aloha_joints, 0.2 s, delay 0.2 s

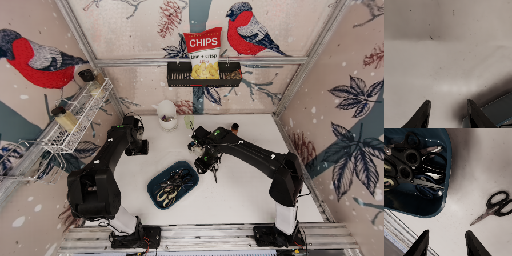R joints 47 114 101 -71 -12 1, 256 13 122, -9 22 -97, 69 -69 -22, 42. L joints 5 96 77 -58 2 0, 351 324 123, 22 0 -98, 7 -100 2, 43. Camera -51 62 796, 64 0 -77, -1 -100 -1
[0.080, 1.670, 1.352, -1.016, 0.041, 0.004, 0.50, 0.822, 1.998, 1.768, -1.244, -0.208, 0.025, 0.48]

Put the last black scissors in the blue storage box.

[0.080, 1.670, 1.352, -1.016, 0.041, 0.004, 0.51, 0.771, 1.917, 1.499, -1.147, -0.025, 0.549, 0.47]
